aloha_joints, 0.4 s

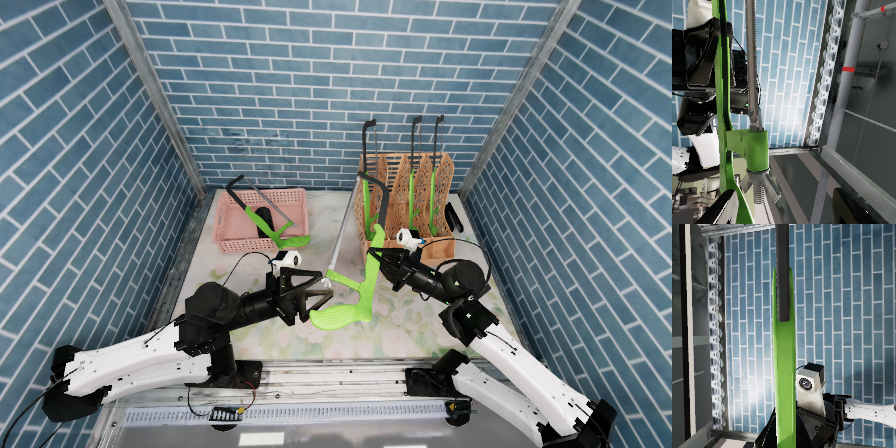R joints 36 43 37 19 -32 101, 186 -64 373, 37 91 18, -2 20 -98, 8. L joints -67 35 35 18 9 -104, 84 44 406, 22 -92 33, 11 36 93, 59. Camera -148 34 882, 63 -2 -78, 3 -100 5
[-1.168, 0.602, 0.617, 0.320, 0.160, -1.817, 0.63, 0.624, 0.754, 0.640, 0.329, -0.550, 1.768, 0.08]

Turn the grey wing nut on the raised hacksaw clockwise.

[-1.243, 0.659, 0.478, 0.729, 0.024, -1.909, 0.64, 0.679, 0.822, 0.476, 0.858, -0.407, 1.885, 0.00]
